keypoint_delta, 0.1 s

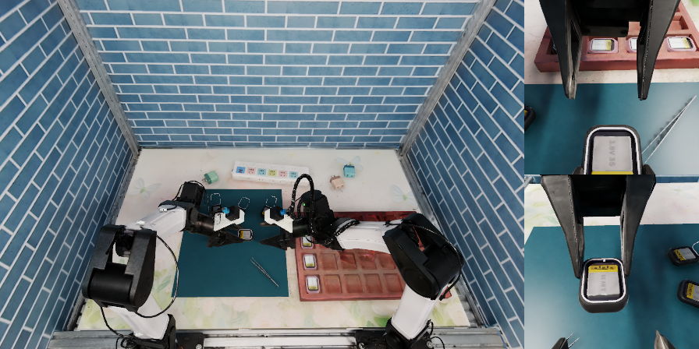R 21 776 410, -92 39 4, 4 -3 100, 55. L -56 776 405, 86 51 1, 2 0 -100, 36. Camera 881, 1 77 64, 100 -2 0

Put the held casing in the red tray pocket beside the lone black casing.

R497497500501497488497499497 L500500500500500507500500493
